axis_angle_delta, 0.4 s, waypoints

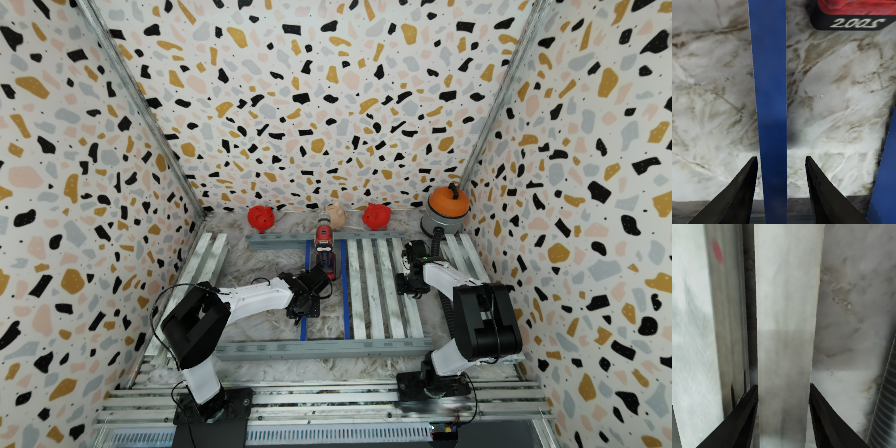R 290 -302 41, 27 0 -96, -3 -100 -1, 51. L 242 49 35, 23 -3 -97, -6 -100 2, 49. Camera -144 -22 891, 67 -5 -74, -9 -100 -1

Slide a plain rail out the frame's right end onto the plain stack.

right position: -0.4 -0.1 -0.8; rotation: -0.34 0.53 -0.78 1.3; gripper: 5.2
left position: 0.8 0.5 -0.4; rotation: 0.71 -0.69 0.12 2.1; gripper: 5.0
